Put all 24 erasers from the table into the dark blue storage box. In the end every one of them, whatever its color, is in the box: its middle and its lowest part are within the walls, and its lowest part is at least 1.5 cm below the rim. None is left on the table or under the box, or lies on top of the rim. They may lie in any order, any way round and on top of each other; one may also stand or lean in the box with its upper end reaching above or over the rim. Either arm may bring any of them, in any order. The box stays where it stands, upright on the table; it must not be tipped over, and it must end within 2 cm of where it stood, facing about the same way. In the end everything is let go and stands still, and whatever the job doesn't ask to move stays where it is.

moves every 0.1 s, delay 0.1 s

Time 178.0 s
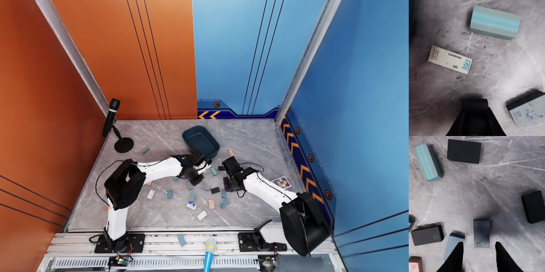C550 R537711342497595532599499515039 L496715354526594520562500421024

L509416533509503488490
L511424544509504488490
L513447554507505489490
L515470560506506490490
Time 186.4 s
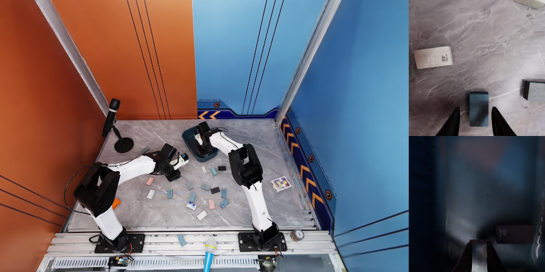C550 R502715396482594530584499555018 L466716358528593524562501422038

R499508503501501500515 L496525493496500502500
R502497498499501500511 L496525493495501502500
R504487495 L496525492496500502500
R507466489 L497523492496501502473
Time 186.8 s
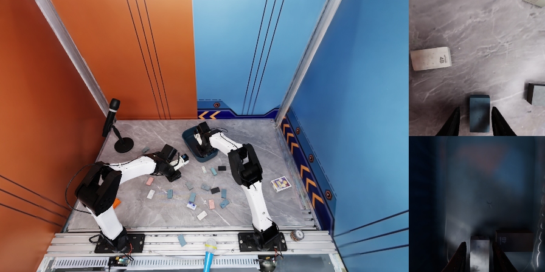C550 R501716397481593532584498555032 L467717359528593524562501422038

R508445484499501499500 L496521492496501502473
R513423475500503500500 L496510493495500502485
R517408467502504501500 L496501492495500503500
R525424449502505501500 L498482494496501501500
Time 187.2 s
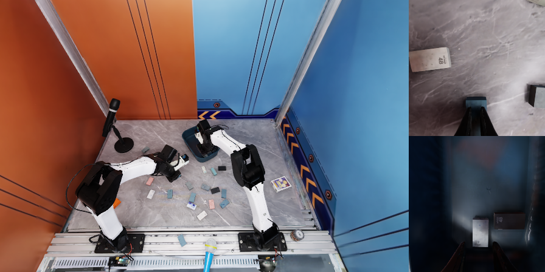C550 R504706392483594528584499554033 L467718359528593524562501422012

R531449434500506500500 L500464497497501500500
R534496427497506498500 L506444509501502496500
R530528432496506497500 L512433517503503492500
R518548456498506498500 L519442530503504491500
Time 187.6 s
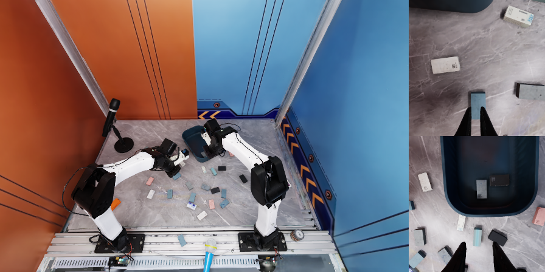C550 R515694369484595528586500551033 L470701363532591528561502421011

R509552480501506500500 L522456538502504491500
R499537502505505502500 L528477548501505492500
R495526511507504503500 L532499554499505492500
R494513512506503502500 L535514558498505493500
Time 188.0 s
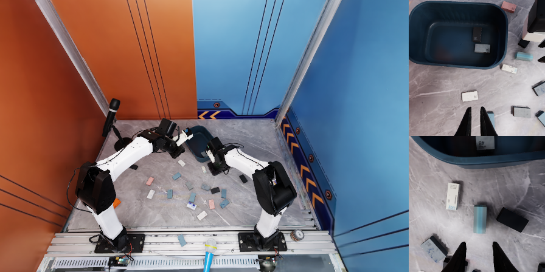C550 R518710363486596526588500547033 L479683380544582536560503420011

R496508508504502501500 L536517561499505492500
R498503503 L538517564501505490500
R499502500 L538518565503505489500
R501503498 L533528558502505490500
